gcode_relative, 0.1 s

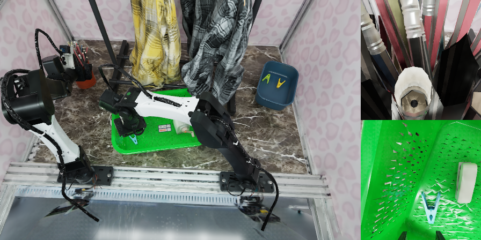R 160 151 83, 3 21 -98, 50 -85 -17, 31. L 463 417 106, 89 -1 -45, 2 -100 5, 92. Camera -188 -47 857, 47 0 -88, 4 -100 2

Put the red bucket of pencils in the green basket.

T1 G91 G1 X-0.1 Y-0.8 Z3.3 A0.0 B0.0 C0.0 S32.1
T2 G91 G1 X-1.9 Y-0.8 Z-2.7 A-0.2 B1.0 C0.1 S51.6
